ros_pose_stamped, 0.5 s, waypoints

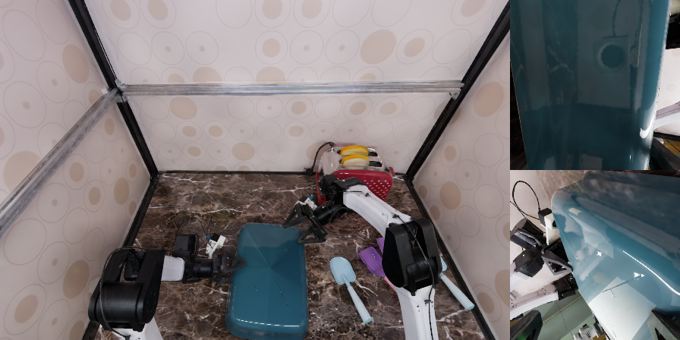R 378 -33 122, -27 81 -53, -11 -57 -81, 88. L 287 147 52, 15 -94 -30, -2 -31 95, 80. Camera -50 65 847, 70 4 -72, 3 -100 -2
right_pose: {position: {x: 0.3777, y: -0.0333, z: 0.1220}, orientation: {x: -0.873, y: -0.013, z: 0.149, w: 0.464}}
right_gripper: {position: 0.0877}
left_pose: {position: {x: 0.2865, y: 0.1473, z: 0.0517}, orientation: {x: 0.807, y: 0.039, z: 0.067, w: 0.586}}
left_gripper: {position: 0.0803}

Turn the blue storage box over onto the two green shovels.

right_pose: {position: {x: 0.3781, y: -0.0268, z: 0.1198}, orientation: {x: -0.879, y: -0.053, z: 0.121, w: 0.459}}
right_gripper: {position: 0.0882}
left_pose: {position: {x: 0.2865, y: 0.1473, z: 0.0517}, orientation: {x: 0.806, y: 0.039, z: 0.067, w: 0.586}}
left_gripper: {position: 0.0499}
